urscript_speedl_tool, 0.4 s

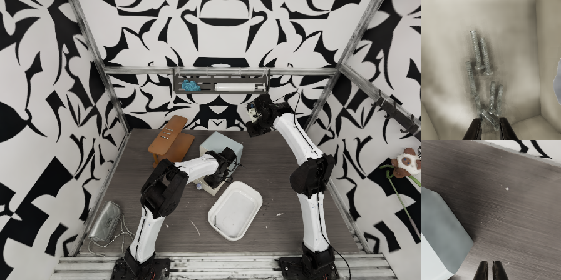R 212 607 638, -15 88 45, 95 0 31, 3. L 43 782 474, 1 97 26, 71 -19 67, 15. Camera 820, 2 72 69, 100 -2 0

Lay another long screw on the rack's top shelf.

speedl(in_tool([0.000, 0.000, 0.000, 0.00, 0.00, 0.00]), a=5) # right
rq_move(246) # right
speedl(in_tool([0.010, 0.002, -0.054, 0.00, 0.00, 0.00]), a=5) # left
rq_move(212) # left
